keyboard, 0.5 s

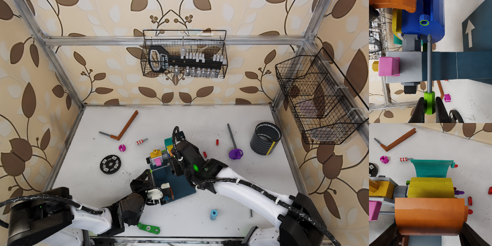R -26 710 403, -29 67 68, 92 2 38, 72. L -161 772 365, 17 17 97, 3 98 -18, 12. Camera 901, -1 78 63, 100 2 0

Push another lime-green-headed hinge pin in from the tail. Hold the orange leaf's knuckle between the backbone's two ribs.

R> x41 L> x12
